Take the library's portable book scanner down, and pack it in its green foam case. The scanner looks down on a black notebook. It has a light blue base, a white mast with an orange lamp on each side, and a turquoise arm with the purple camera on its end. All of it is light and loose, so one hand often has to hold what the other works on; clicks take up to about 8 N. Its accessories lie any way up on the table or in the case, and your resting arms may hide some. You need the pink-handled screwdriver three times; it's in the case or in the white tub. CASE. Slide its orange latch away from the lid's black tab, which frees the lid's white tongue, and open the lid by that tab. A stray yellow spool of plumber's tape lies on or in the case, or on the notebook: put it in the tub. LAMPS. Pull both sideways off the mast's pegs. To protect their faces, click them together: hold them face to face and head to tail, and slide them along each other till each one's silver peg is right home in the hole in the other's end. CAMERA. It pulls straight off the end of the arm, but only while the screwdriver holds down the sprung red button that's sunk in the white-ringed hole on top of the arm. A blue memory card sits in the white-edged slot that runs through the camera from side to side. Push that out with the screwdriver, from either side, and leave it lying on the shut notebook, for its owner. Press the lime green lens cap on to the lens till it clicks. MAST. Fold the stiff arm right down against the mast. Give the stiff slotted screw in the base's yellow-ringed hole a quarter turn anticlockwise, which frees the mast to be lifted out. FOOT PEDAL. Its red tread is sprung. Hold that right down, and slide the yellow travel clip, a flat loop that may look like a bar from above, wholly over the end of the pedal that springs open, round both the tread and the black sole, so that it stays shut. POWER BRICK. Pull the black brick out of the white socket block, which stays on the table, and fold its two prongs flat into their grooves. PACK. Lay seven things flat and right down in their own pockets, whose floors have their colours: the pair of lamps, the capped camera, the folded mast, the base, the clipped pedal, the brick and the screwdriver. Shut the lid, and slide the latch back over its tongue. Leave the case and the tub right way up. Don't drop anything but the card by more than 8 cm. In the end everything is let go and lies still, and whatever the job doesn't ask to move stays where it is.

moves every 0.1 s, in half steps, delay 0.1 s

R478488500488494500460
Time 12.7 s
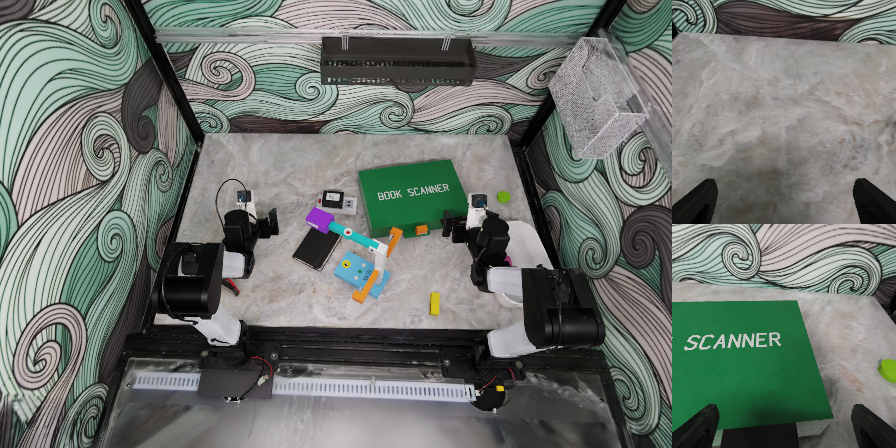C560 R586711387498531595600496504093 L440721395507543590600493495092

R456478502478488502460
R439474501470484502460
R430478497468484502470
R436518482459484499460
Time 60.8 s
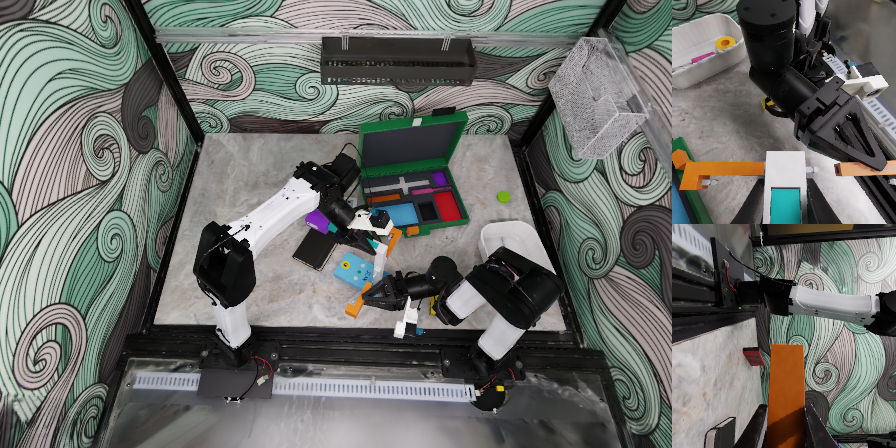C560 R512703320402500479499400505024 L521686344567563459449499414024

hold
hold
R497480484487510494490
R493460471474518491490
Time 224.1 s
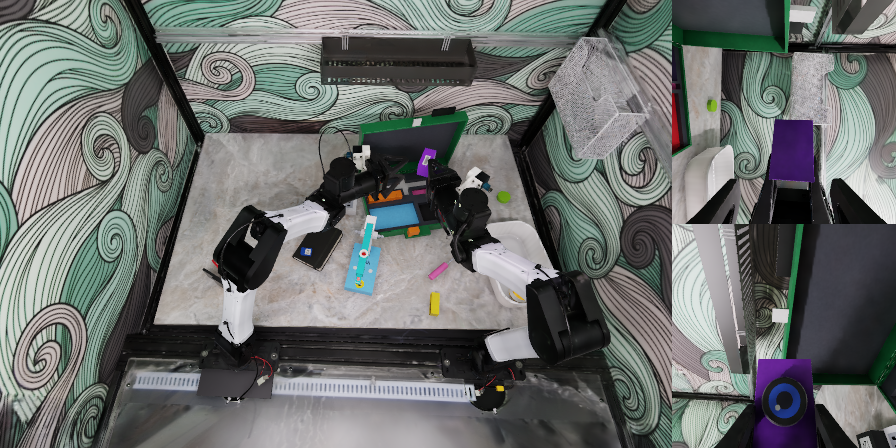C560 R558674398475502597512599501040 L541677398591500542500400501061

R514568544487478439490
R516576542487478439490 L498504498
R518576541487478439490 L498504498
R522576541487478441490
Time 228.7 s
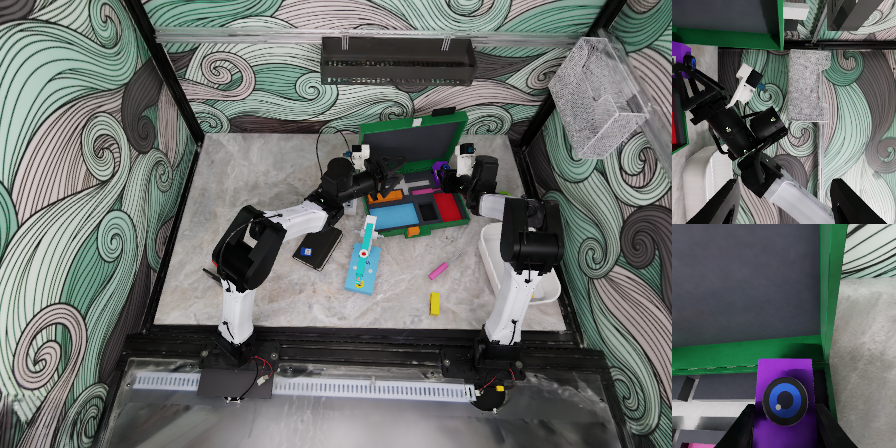C560 R583722430473550583596521518040 L541676397592498540498400500061

R498522498
R496514501
R496506503
R496498503
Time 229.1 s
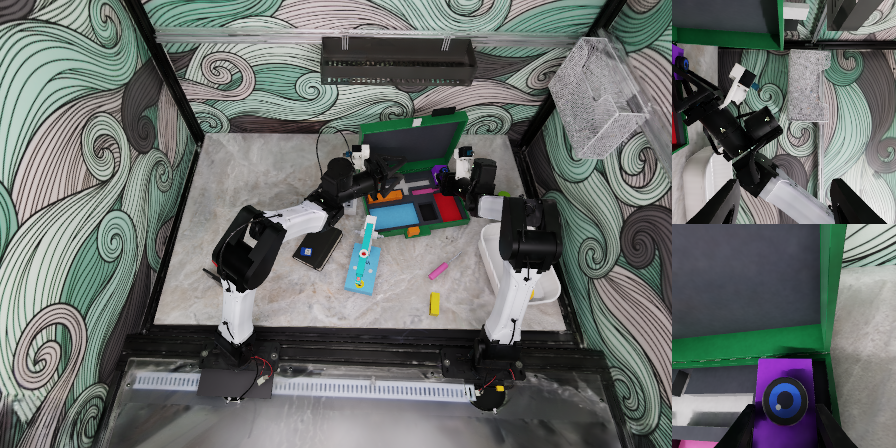C560 R583725429473551582596522518040 L541676397592498540498400500061

R496496503
R496496503
R496498503
hold
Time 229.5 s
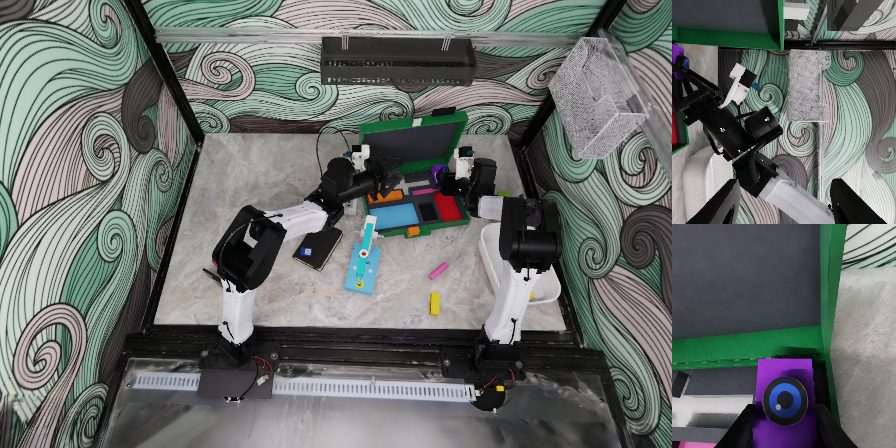C560 R583725429473551582596522518040 L541676397592499540498400500061

hold
hold
R507502497
R517502491
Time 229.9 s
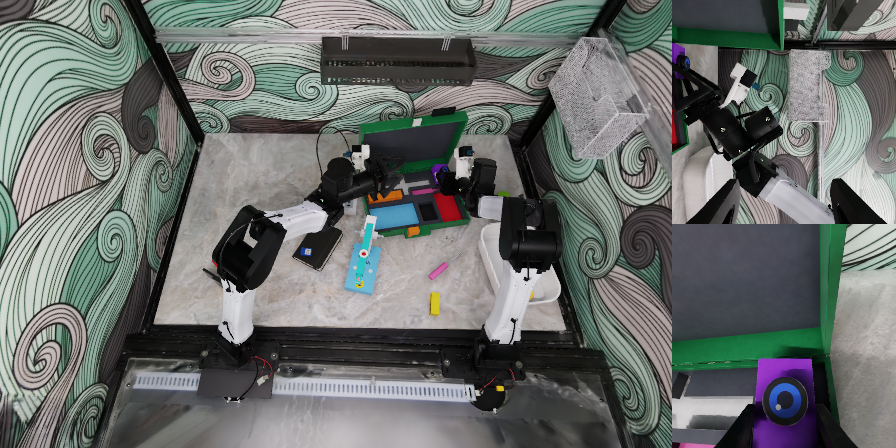C560 R583725429473550582596521518040 L541676397592499540498400500061

R522502488
R522500486
R522496486
R518494487
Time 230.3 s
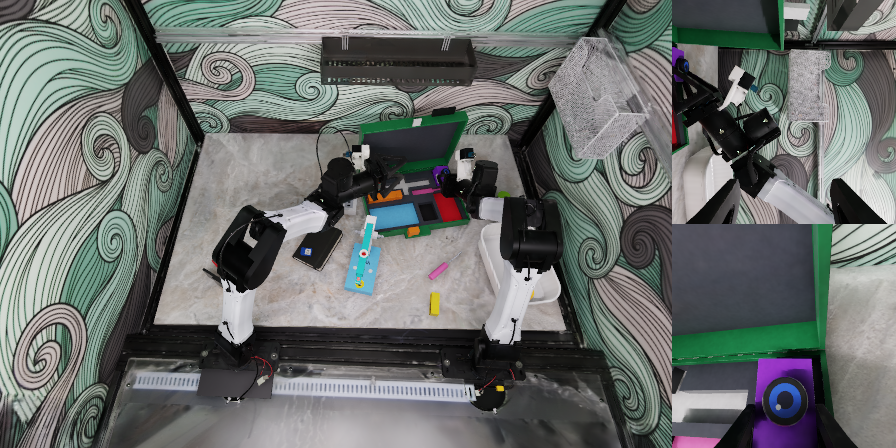C560 R584726428473550582596521518040 L541676397592499540498400500061

R518496487
R516498487
R512504488
R508508488
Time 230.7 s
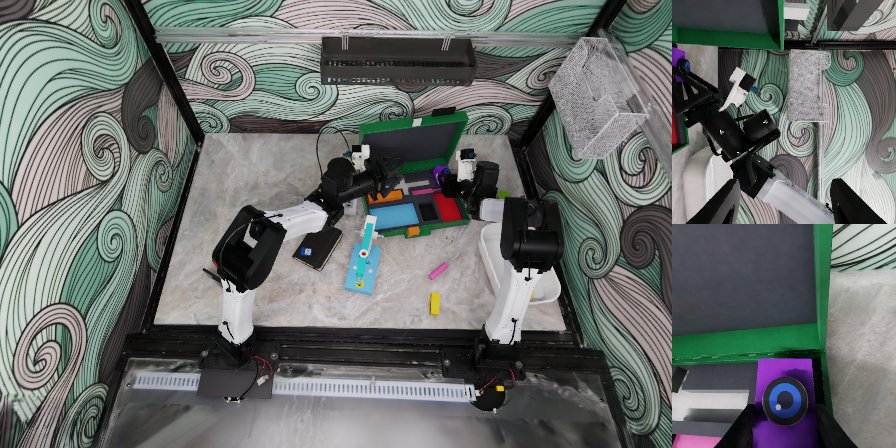C560 R584725428472548583596521520040 L541676397592499540498400500061

R504516491490502492490
R501520494487504484490
R501524496484504479490
R504526497479506473490
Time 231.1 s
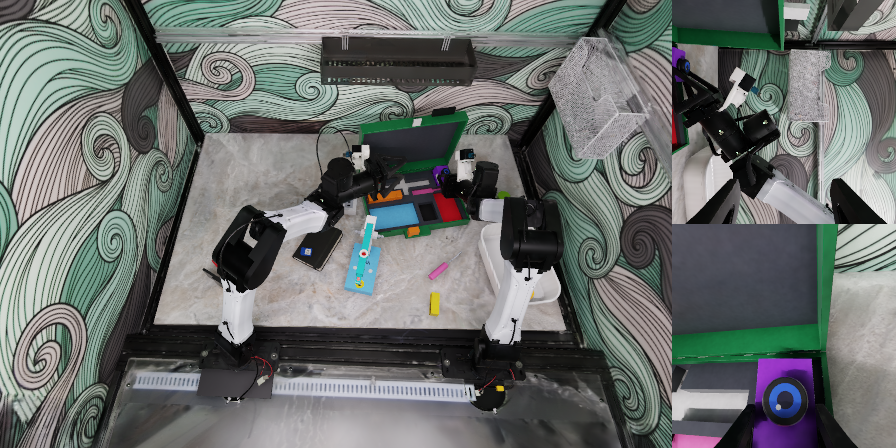C560 R584726428473549583596519520040 L541676397592499540499400500061

R500524498478506471490
R498522500478506470490
R496518501478506470490
R500514500481506477490
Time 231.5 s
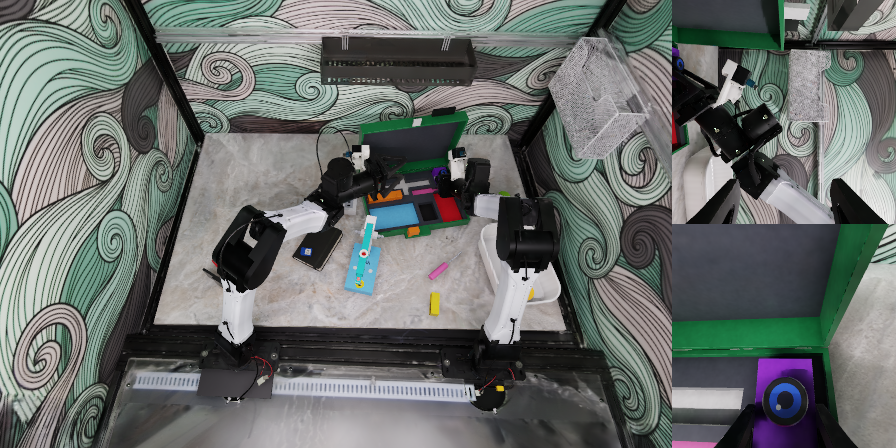C560 R583728429482558580598507517040 L541676397592499540499400500061

R504510499487504484490
R505508495490502492490
R504506497493502495490
R504504497493502497490
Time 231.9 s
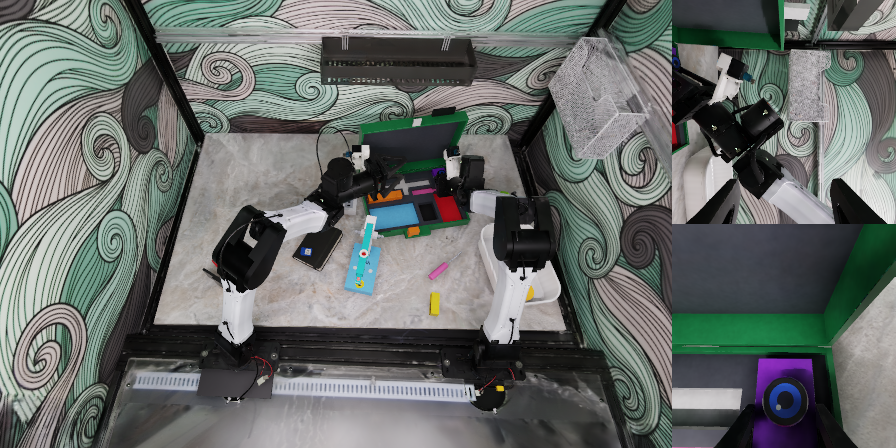C560 R582729429487562577599501516040 L541676397592499540499400500061

R504504497493502497490
R502504498
R500504498
hold
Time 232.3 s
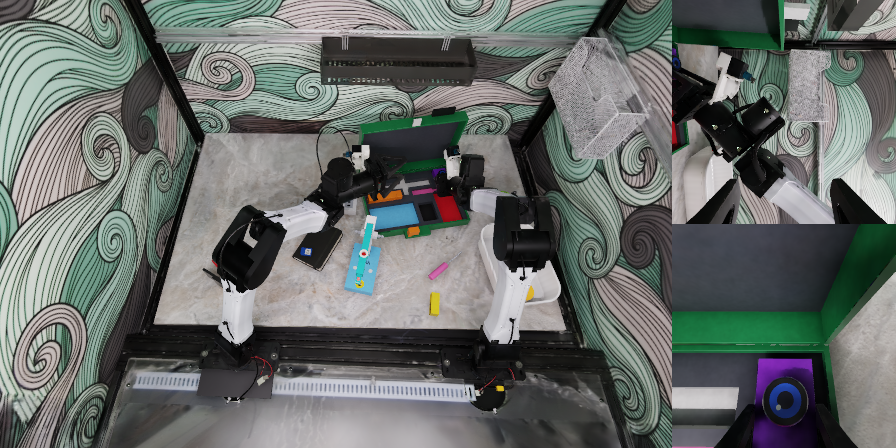C560 R583729429488564576599500515040 L541676397592499540499400500061

hold
R498504498
hold
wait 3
R500504498500500500514
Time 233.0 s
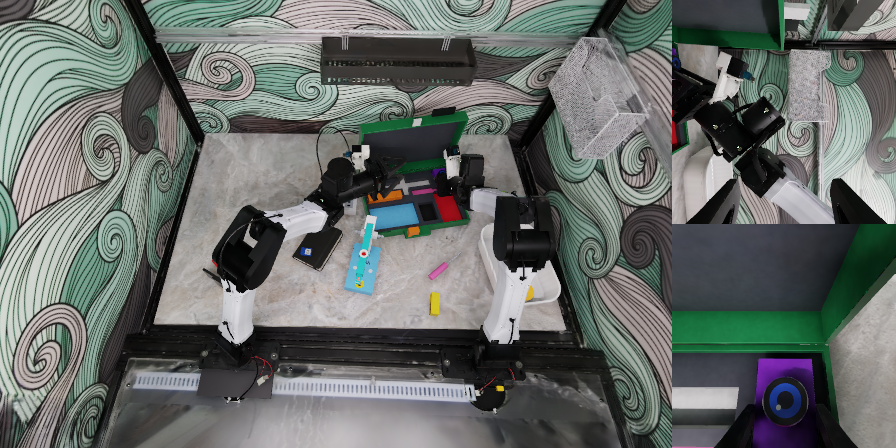C560 R583729429489564576599500515040 L541676397592499540499400500061

R500502498500500500512
R500502498500500500508
hold
hold
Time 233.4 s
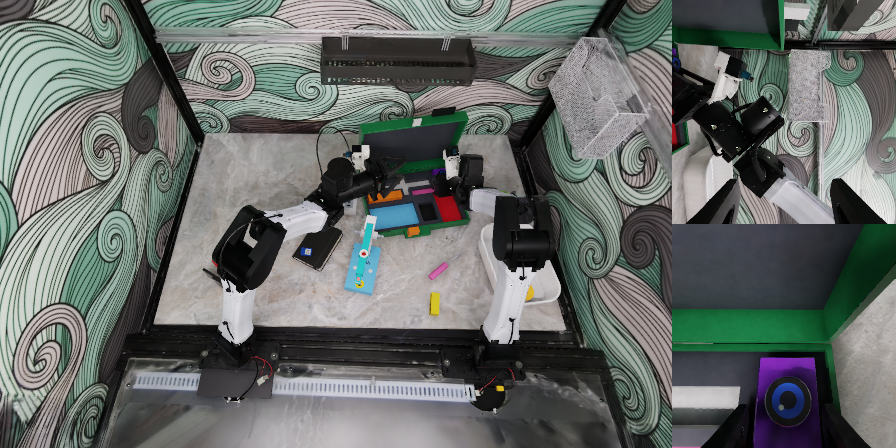C560 R582729429488564576599500515051 L541676397592499540499400500061

hold
R504468499
R504438499
R526430495496518503500
R545424492493532505500
R559426491495546505505
R565436490497552507505
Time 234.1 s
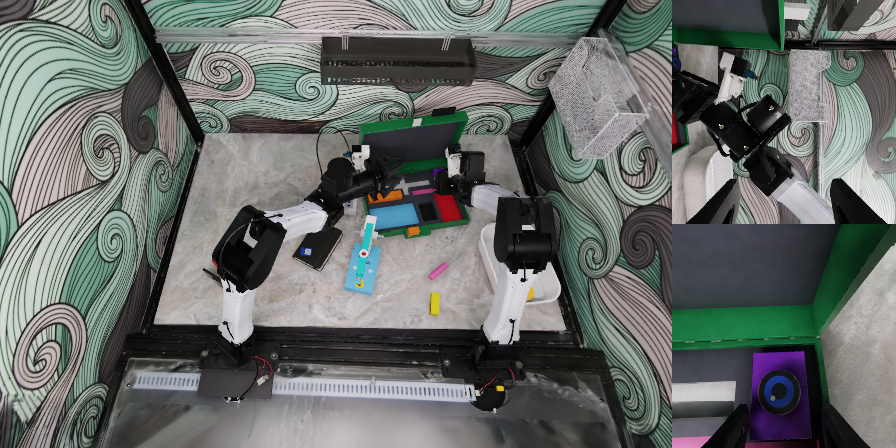C560 R585727428493569572600501509052 L541676397592499540499400500061

R570448485497556505500
R578456481496560503500
R578456479498560502500
R577456477500562502500
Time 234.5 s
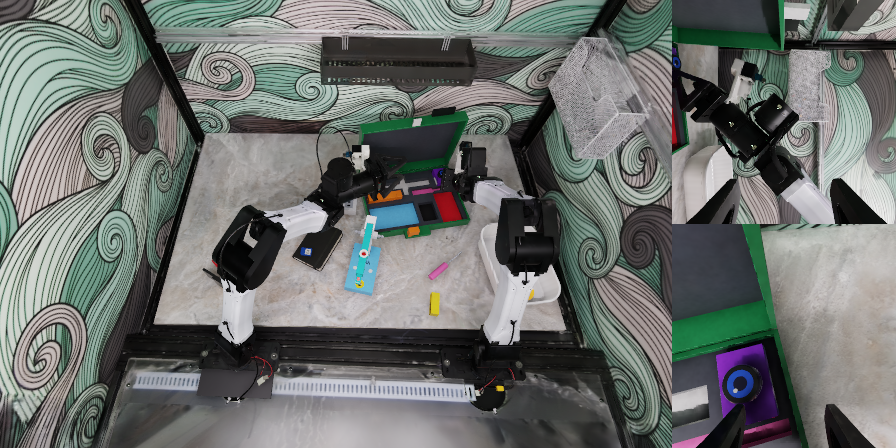C560 R591725425508573568599502486055 L541676397592499540499400500061

R579454477504562501500
R579452477508562499500
R579452475510562498507
R578454473511562496507
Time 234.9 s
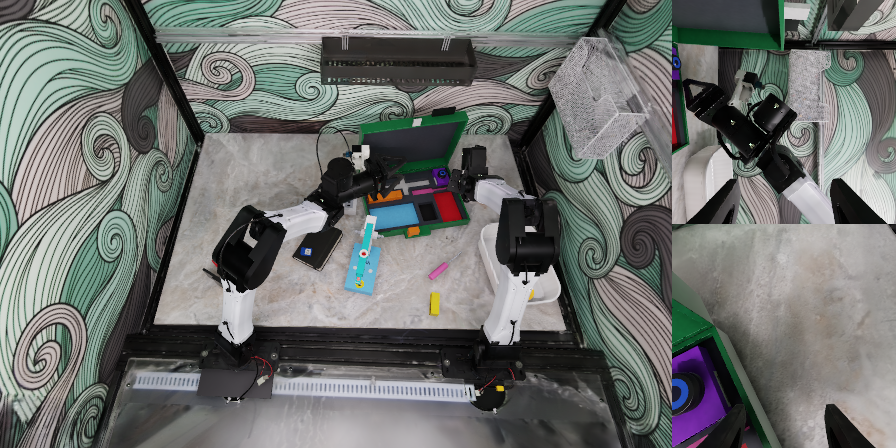C560 R600727421526575560592500461057 L541676397592499540499400500061

R578456471513562495500
R578460469515562493500
R575466468515562491500
R575472464517562491500
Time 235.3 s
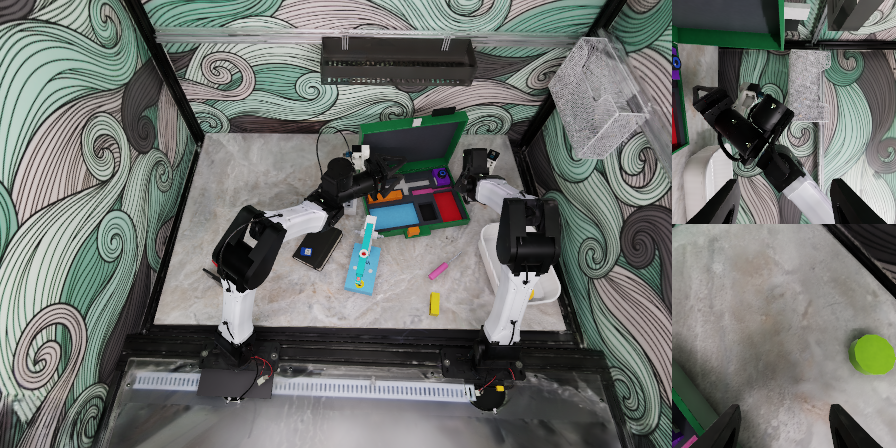C560 R608727417543574552579498439062 L541676397592499540499400500061

R574482460516562489500
R572490460516560487500
R559496465510548488500
R552508472506536491500
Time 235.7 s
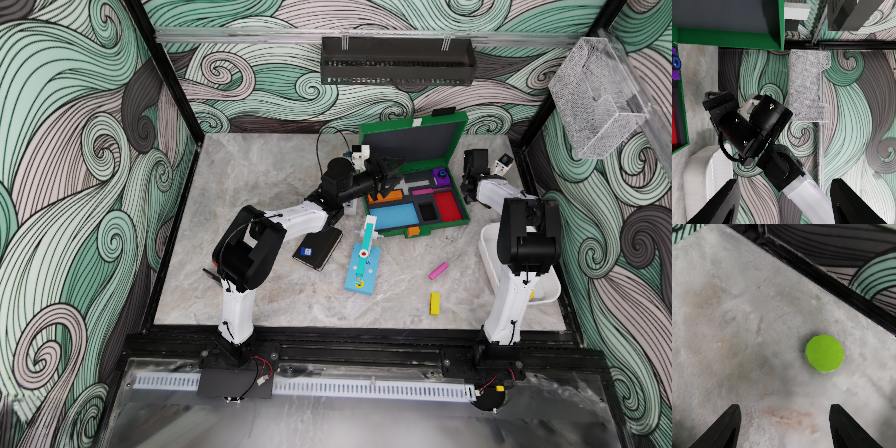C560 R616725414558568545561500421062 L541676397592499540499400500061

R547514481503526493500
R546512487503520493500
R543508492505516493500
R536504497505514495500
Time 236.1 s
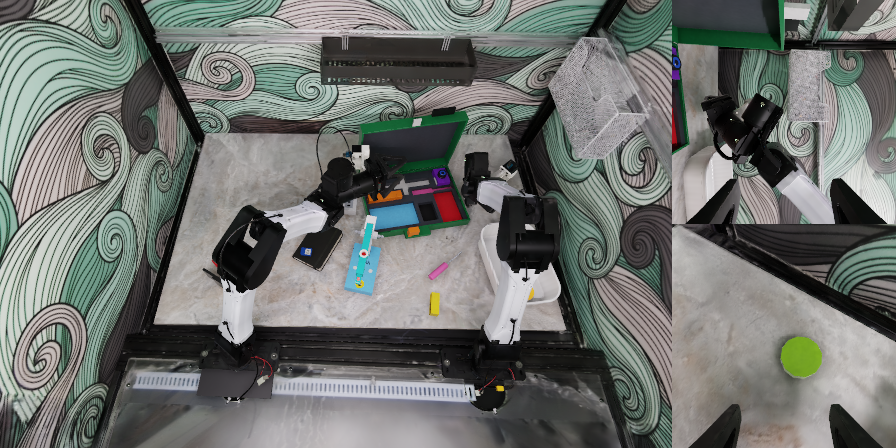C560 R620728411564567538553498415062 L541676397592499540499400500061

R533502500507512495500
R533504500505512495500
R533502500505512495500
R531498500505512495500
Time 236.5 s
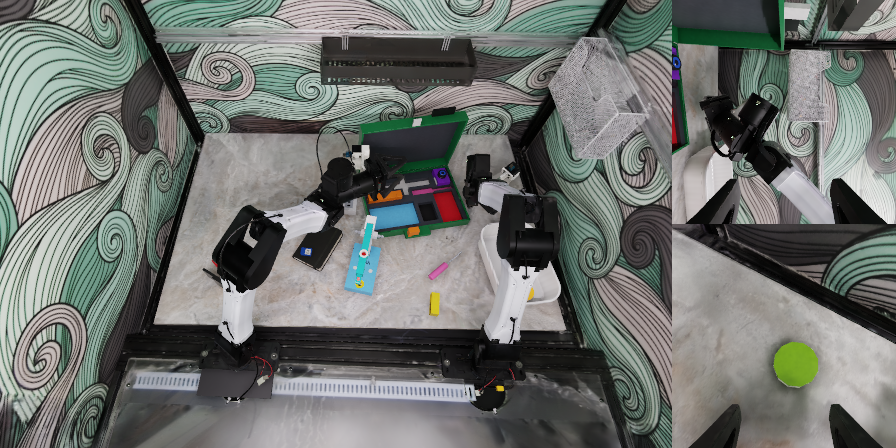C560 R623730411565566537551498414062 L541676397592499540499400500061

R527492501507512495500
R521486502507510495500
R521484502507510495500
R519484503507508495500
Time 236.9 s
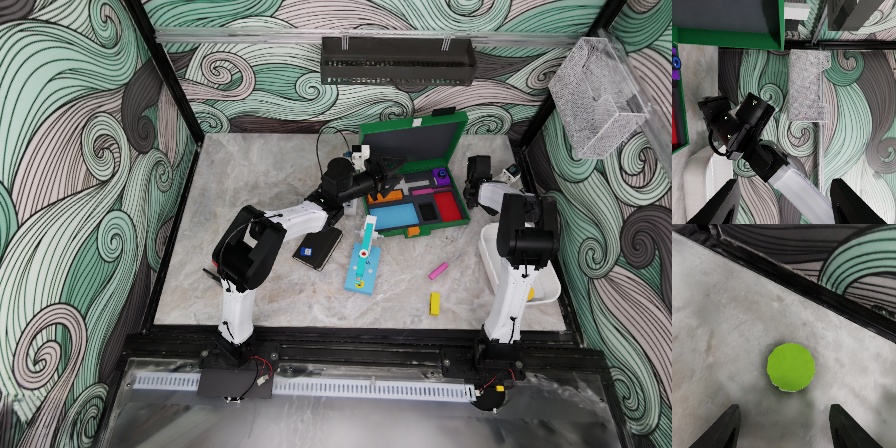C560 R624732411566566536550498413062 L541676397592499540499400500061

R519484503507508497500
R517486503506508497500
R513490502504506497500
R506494501
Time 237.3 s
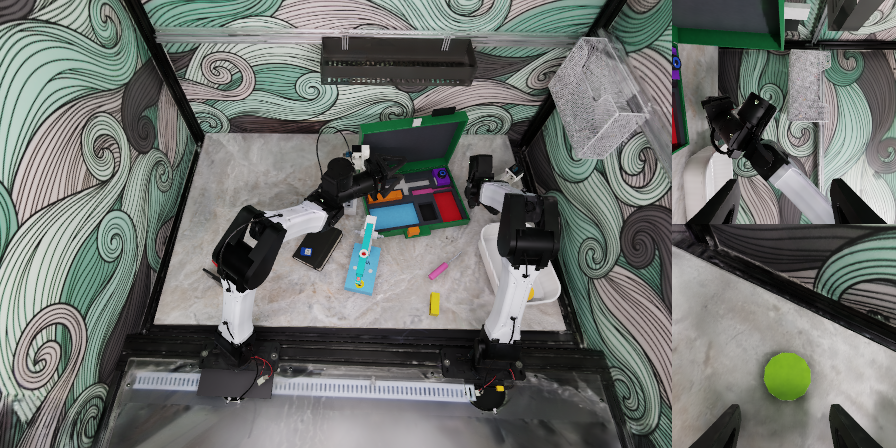C560 R626730412568564536547500412062 L541676397592499540499400500061

R499502496
R499506496
R497506496
R497506496
R497506496
R497504496
R497504496
R499504496
R499504496
R499504496
R506512501
R515520505
R513518506
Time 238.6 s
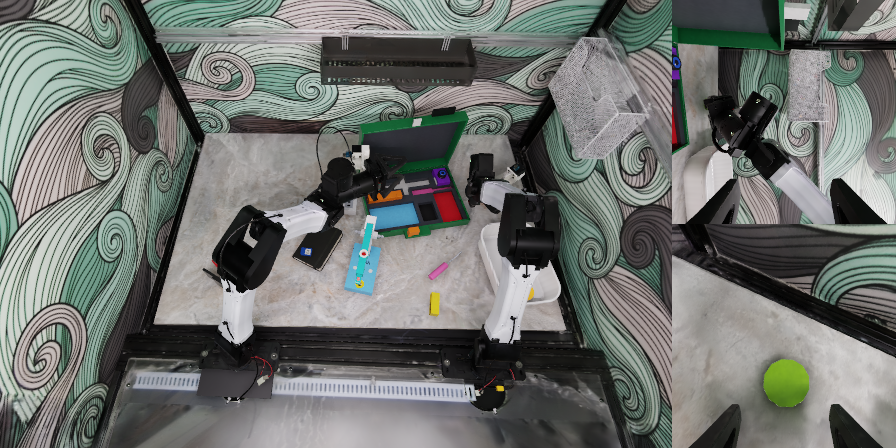C560 R626730412569563535546500411062 L541676397592499540499400500061

R516514511
R515504517
R514500522506496501500
R510498522506494501500
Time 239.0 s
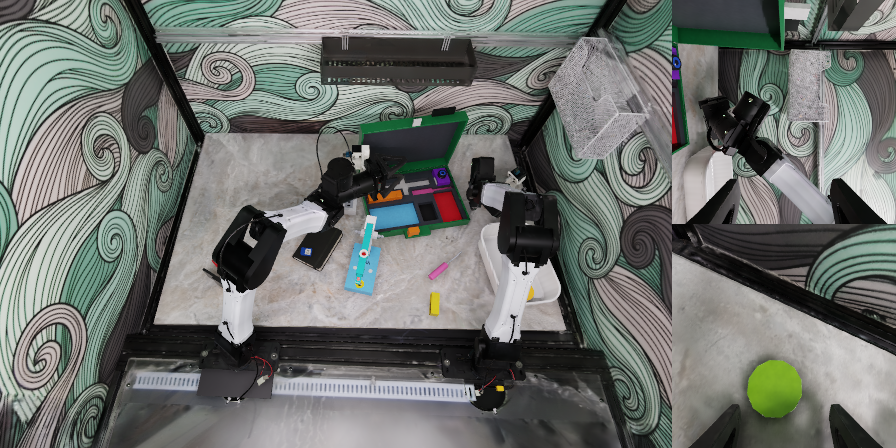C560 R629734411569564532544497410062 L541676397592499540499400500061

R509496525506494501500
R509496527506494501500
R509500527507494503500
R511500526507494503500
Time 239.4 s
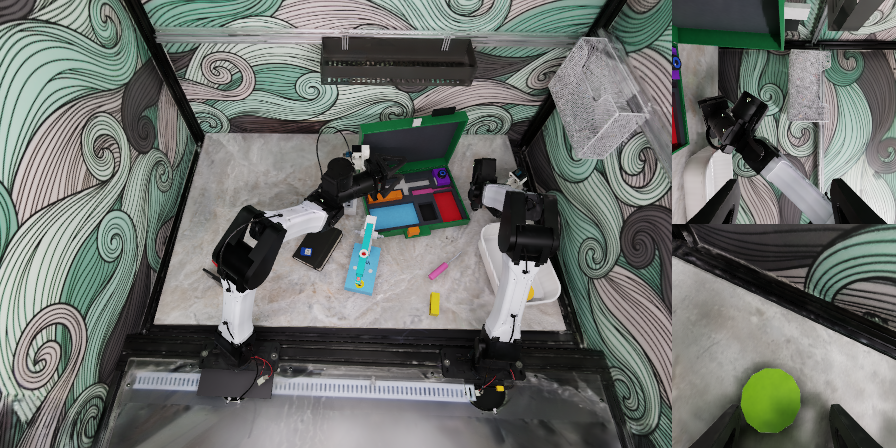C560 R631735411570564533544497410062 L541676397592499540499400500061

R506500523505494503500
R502500520505494503500
R499500516503494504500
R497500515503494504500
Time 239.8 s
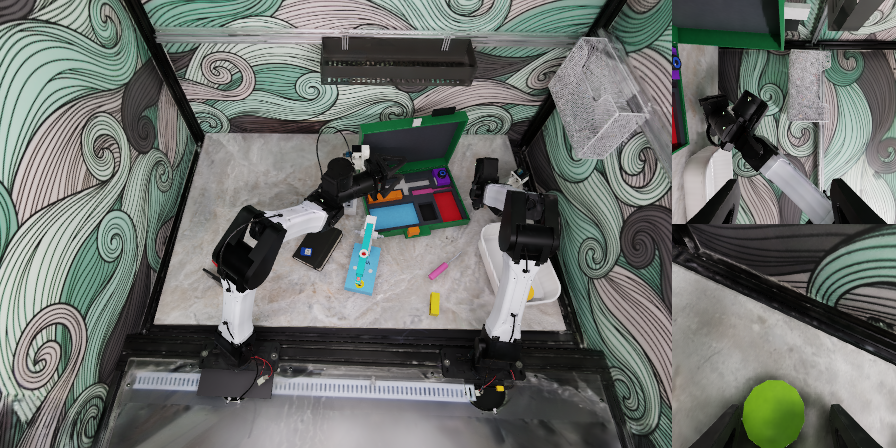C560 R632735412570563533544498410062 L541676397592499540499400500061

R497500515503494504500
R497500515503494504500
R499500514503494504500
R498500511
R499498506
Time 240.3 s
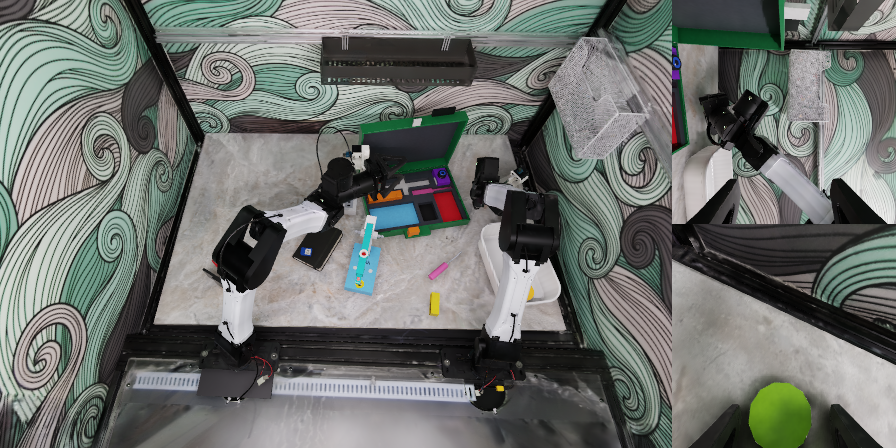C560 R632736414569564535546500411062 L541676397592499540499400500061

hold
hold
hold
R500498500500502498464
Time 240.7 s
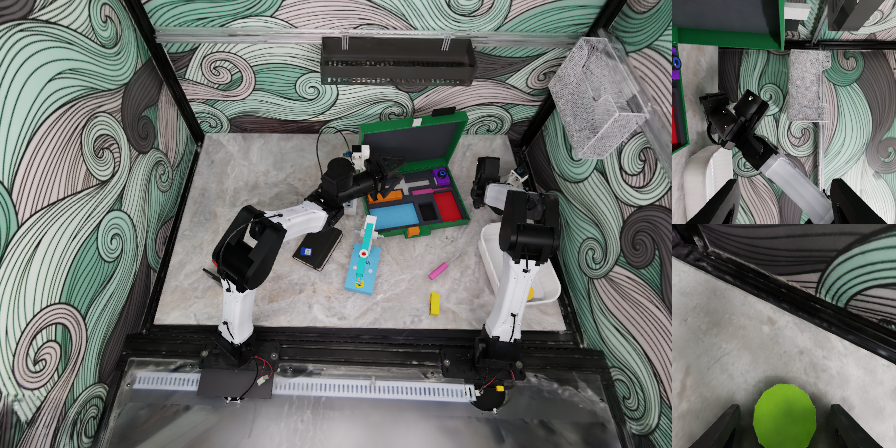C560 R632736414568564536547500412062 L541676397592499540499400500061

R500498500500502498464
R500500498500502498481
R501500496500502498488
R501500496500502498488
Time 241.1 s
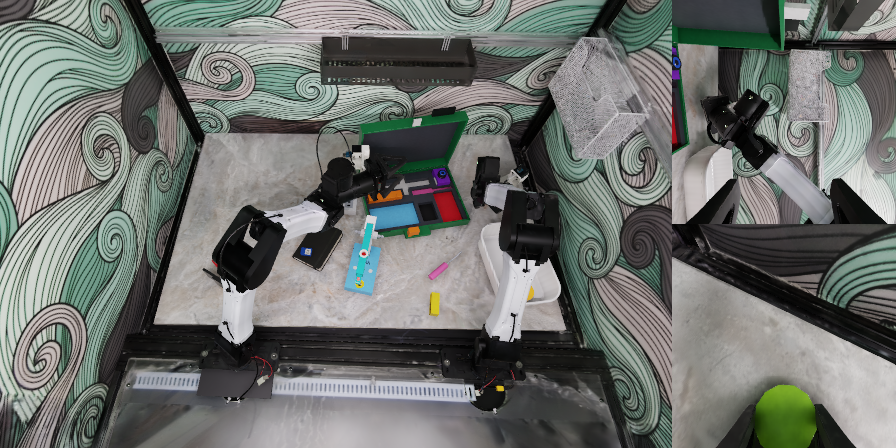C560 R632736415568564536547500412039 L541676397592499540499400500061

R501500496500502498488
R501500496
R503500495
R503500495
R503500495
R501500496
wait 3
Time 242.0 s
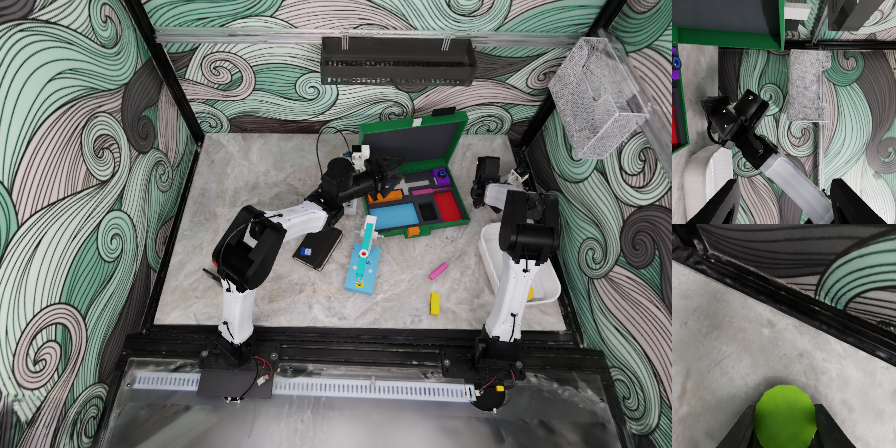C560 R632735414569563536546500411039 L541676397592499540499400500061

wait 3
R492472500500498502490
R481444497501494504490
R455438488500482510490
R430434483503472516490
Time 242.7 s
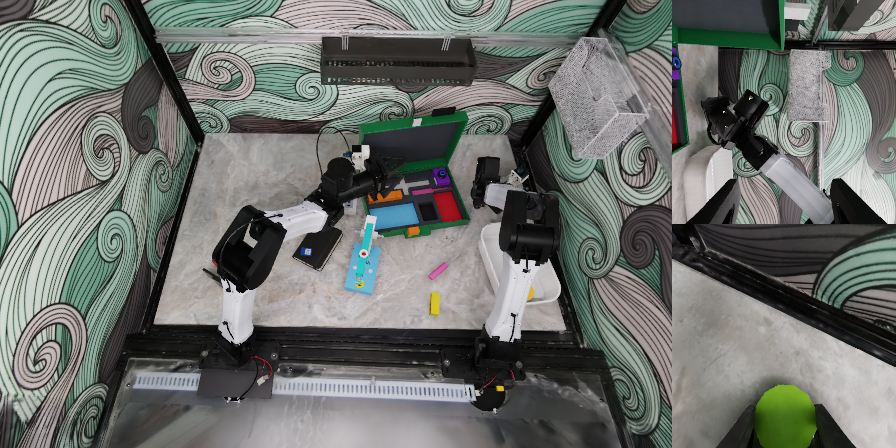C560 R632735413568564535546498411039 L541676397592499540499400500061

R425440490507470517490
R417448503509460517490
R414458510512452518490
R415458514511446516490
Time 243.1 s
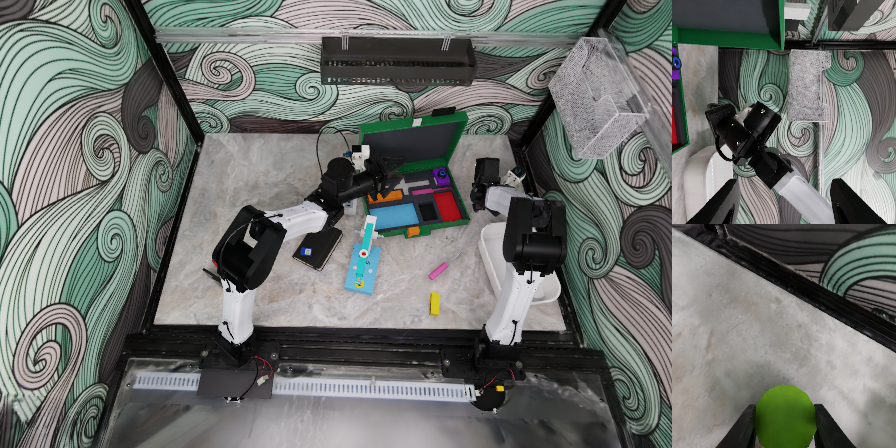C560 R623730408560569542556501417039 L541676397592499540499400500061

R416446528517440515490
R425436545521438512490
R430434550522438508490
R431436556521436504490
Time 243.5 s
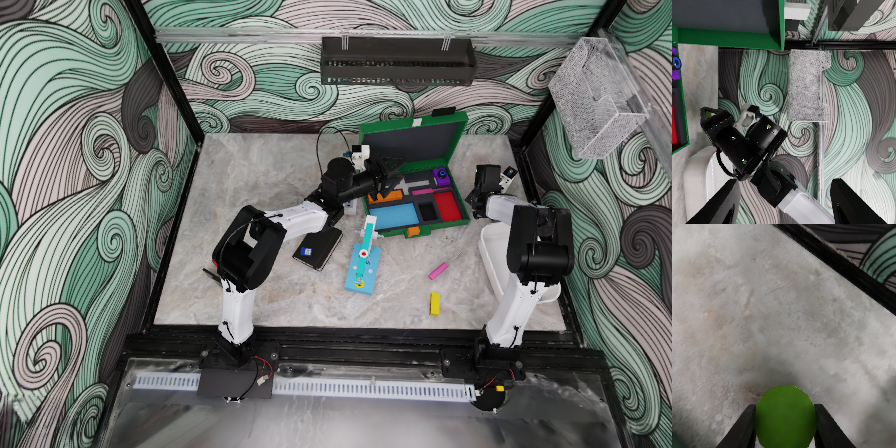C560 R614729407543572554573506432039 L541676397592499540499400500061

R433438555521436502490
R427438558520434500490
R424434561520434498490
R421432566521434494490
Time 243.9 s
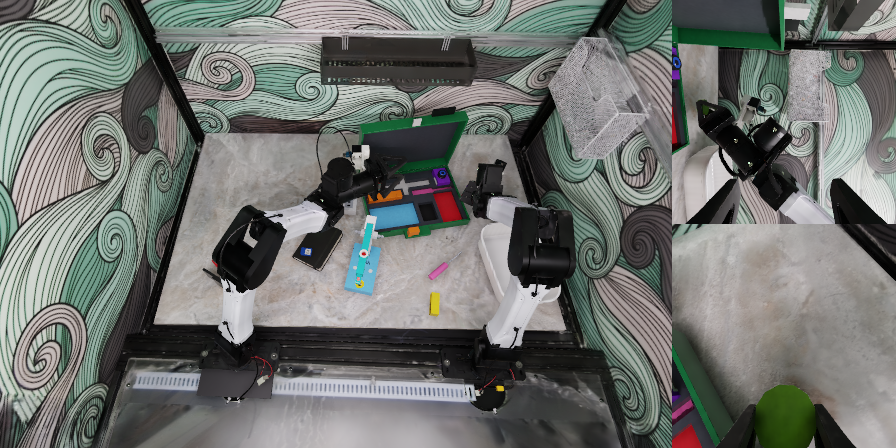C560 R607727412526571565588509454039 L541676397592499540499400500061

R418428570521434492490
R411426578522434490490
R405436579519432490490
R407454570514438489490
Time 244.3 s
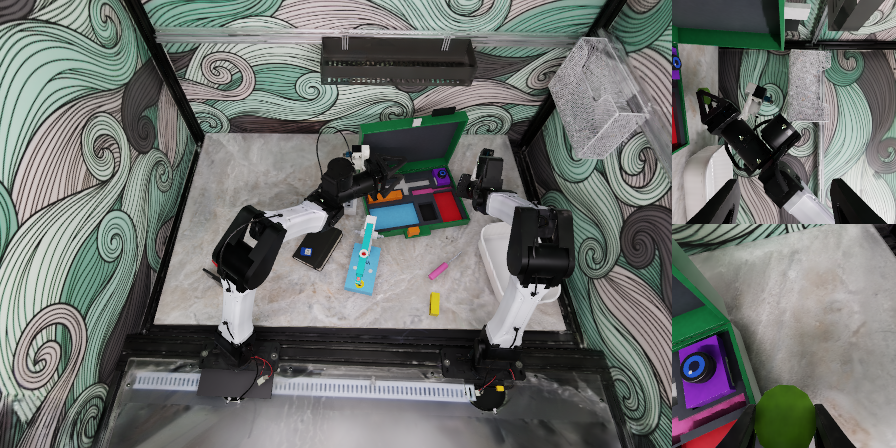C560 R599721420511567573597507479039 L541676397592499540499400500061

R413468557508444490490
R423474543506452491490
R435474533505460493490
R446484526506468497490
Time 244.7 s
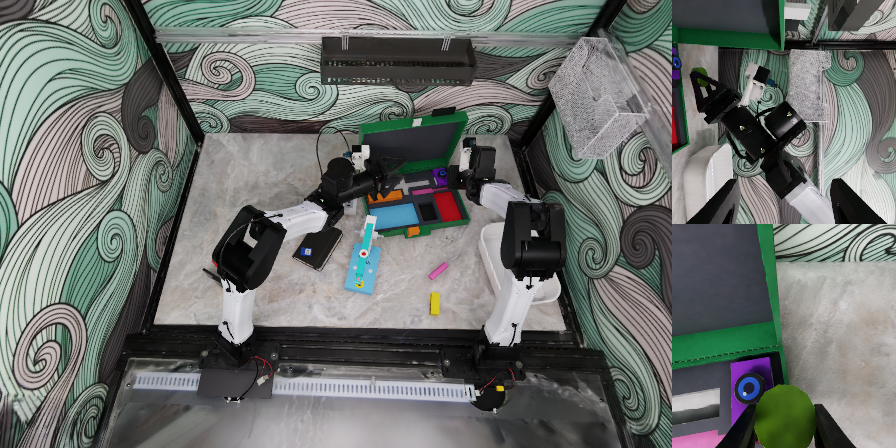C560 R590719427499565576600502500039 L541676397592499540499400500061

R455492521506476499490
R461498518504478501490
R461498520506480501490
R463492521509480502490
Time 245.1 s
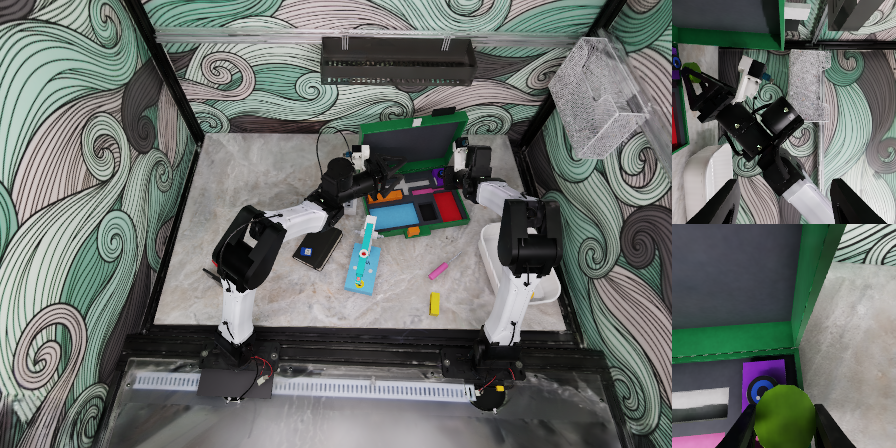C560 R587721428495566575600499507039 L541676397592499540499400500061

R462486523511482502490
R462486525511482502490
R464484523511482502490
R465484521509484502490
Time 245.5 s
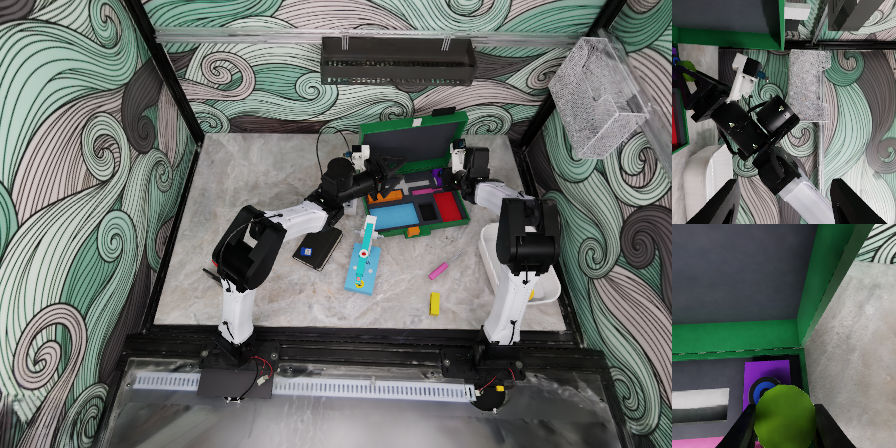C560 R586723429494566575600498509039 L541676397592499540499400500061

R466484516507486505490
R468484516507486505490
R468484514507486505490
R468484514507486505490
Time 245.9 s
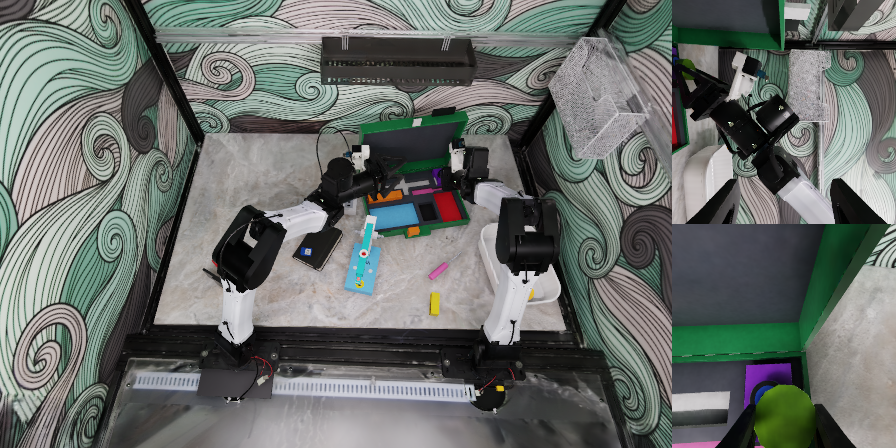C560 R586723430494566575599498510039 L541676397592499540499400500061

R472484513505488503490
R482484512505492503490
R493486507504496501490
R500492502
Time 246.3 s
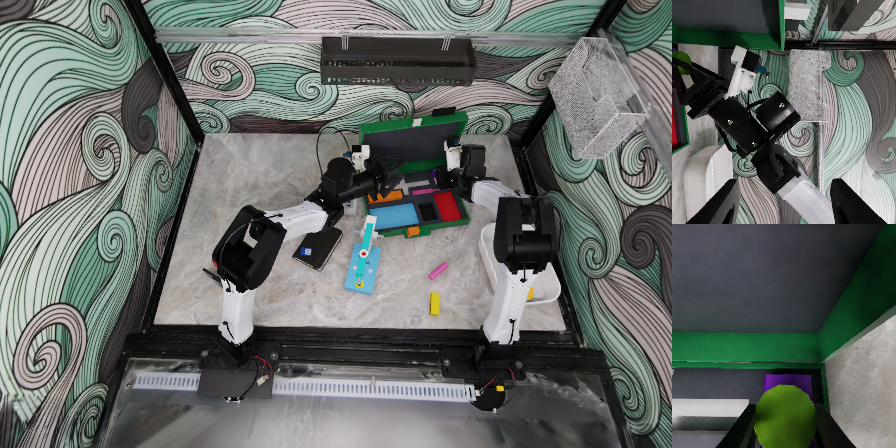C560 R582722431488564576599500516039 L541676397592499540499400500061

R504496501
R506496501
R506496501
R504496501
R504496501
R504496501
R504496499
R504498499
R504498499
R504498499
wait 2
R508498499502502500490
R514498499504504499490
R516498499
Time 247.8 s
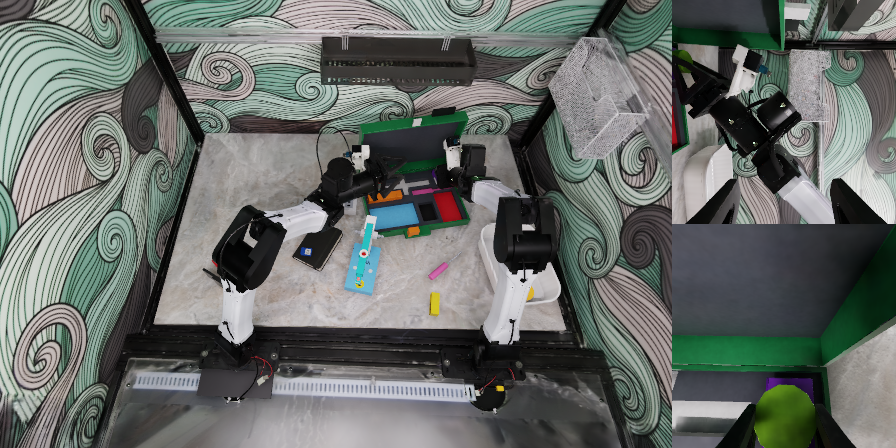C560 R581721432487563577599500517039 L541676397592499540499400500061

R512500498
R510498498
R506500497
R504500497
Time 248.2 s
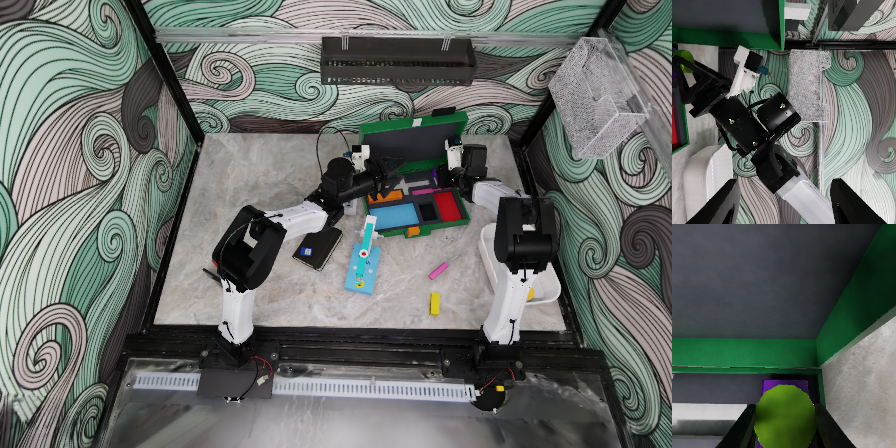C560 R582721432488562577599499516039 L541676397592499540499400500061

R504500497
R503500495
R503500495
R504500497
R504496499
R502494500
